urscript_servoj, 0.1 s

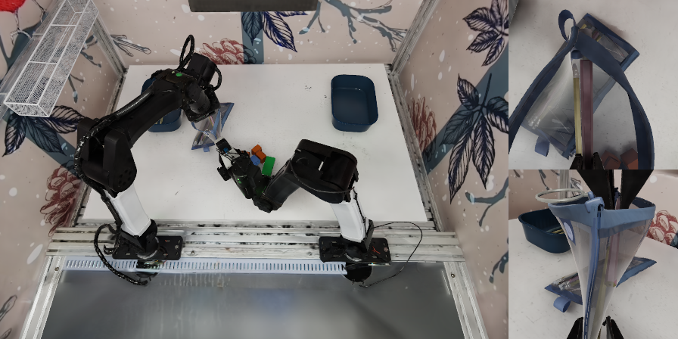R joints 65 116 43 63 31 -5, 292 89 109, 84 52 -15, 55 -82 16, 15. L joints -26 101 88 -51 -7 -49, 395 137 165, 42 -6 -91, 37 -90 23, 6. Camera -198 -36 882, 47 3 -88, 1 -100 -2
servoj([1.1297, 2.0287, 0.7582, 1.1057, 0.5478, -0.0870]) # right
rq_move(213) # right
servoj([-0.4526, 1.7696, 1.5340, -0.8978, -0.1163, -0.8528]) # left
rq_move(237) # left

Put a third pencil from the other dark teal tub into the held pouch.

servoj([1.1294, 2.0218, 0.7578, 1.1408, 0.5477, -0.0877]) # right
rq_move(255) # right
servoj([-0.4495, 1.7811, 1.5188, -0.9323, -0.1027, -0.8454]) # left
rq_move(255) # left
